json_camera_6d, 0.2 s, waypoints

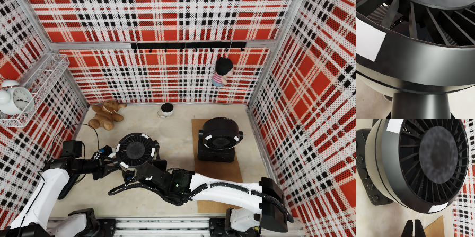R -110 193 712, -41 -13 90, 8 -99 -11, 4. L -287 211 787, 69 14 71, 46 68 -57, 35. Camera 902, -1 -63 -77
{"right": {"position": [-0.110, 0.193, 0.712], "rotation": [-0.908, -0.030, -0.419, 0.083, -0.990, -0.110], "gripper": 0.004}, "left": {"position": [-0.287, 0.211, 0.787], "rotation": [0.567, -0.720, -0.401, 0.457, 0.679, -0.574], "gripper": 0.035}}

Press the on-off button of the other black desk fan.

{"right": {"position": [-0.105, 0.223, 0.743], "rotation": [-0.935, 0.130, -0.331, -0.017, -0.946, -0.325], "gripper": 0.003}, "left": {"position": [-0.288, 0.213, 0.789], "rotation": [0.565, -0.723, -0.398, 0.463, 0.677, -0.572], "gripper": 0.000}}
